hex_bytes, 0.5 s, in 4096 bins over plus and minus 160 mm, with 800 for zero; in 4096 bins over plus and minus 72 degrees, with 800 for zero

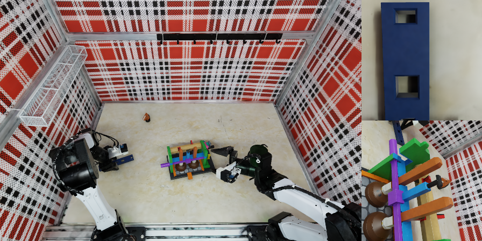R 136 709 369, -90 26 36, 1 -79 61, 78. L -328 868 438, 32 94 12, 38 -1 -93, 57. Camera 886, 0 77 64, 100 0 0

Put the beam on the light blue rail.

8008008008008008002087FD8178037F4801801741
